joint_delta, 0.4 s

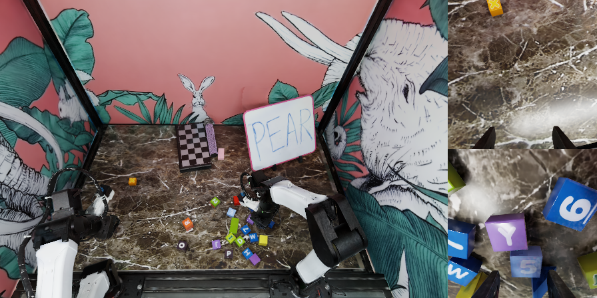R joints 24 91 49 -50 0 -27, 220 -204 32, -2 -1 -100, 78 -63 -1, 46. L joints 20 40 40 -64 14 28, 170 321 148, 47 -10 -88, -21 -98 -1, 54. Camera -136 -36 910, 63 -2 -78, -1 -100 2

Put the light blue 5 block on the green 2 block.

R500521483546500499501 L500500500500500500501
